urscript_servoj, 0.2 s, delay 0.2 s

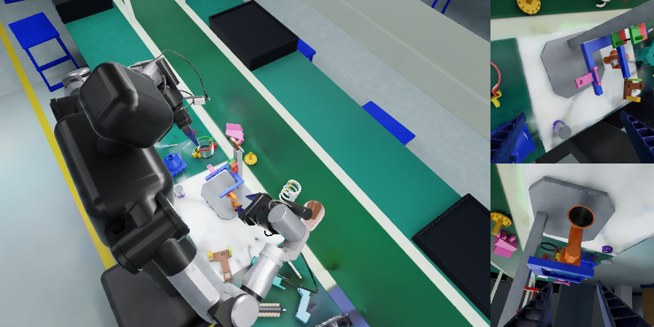R joints -19 -47 14 -103 -93 80 3, 294 -118 180, -5 70 -72, -95 -25 -18, 47. L joints -1 61 6 -136 83 78 60, 273 182 246, 22 -53 -82, -23 -85 48, 103. Camera 26 -536 1228, 29 45 -84, 83 -55 0
servoj([-0.3379, -0.8232, 0.2480, -1.7932, -1.6187, 1.3954, 0.0575]) # right
rq_move(138) # right
servoj([-0.0159, 1.0650, 0.0982, -2.3720, 1.4503, 1.3680, 1.0538]) # left
rq_move(0) # left

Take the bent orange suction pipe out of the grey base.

servoj([-0.3190, -0.7656, 0.2671, -1.7231, -1.6257, 1.3519, 0.2038]) # right
rq_move(140) # right
